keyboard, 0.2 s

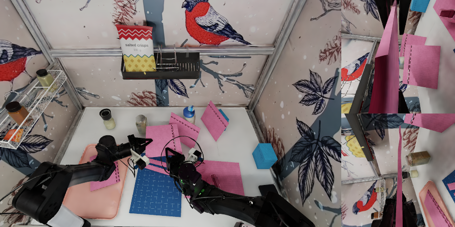R -24 663 383, -45 12 88, 0 99 -14, 15. L -106 676 442, 90 6 43, 0 99 -14, 3. Camera 875, -1 74 67, 100 2 0

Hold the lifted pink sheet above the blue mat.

R> r1 s1 z27 L> f1 x3
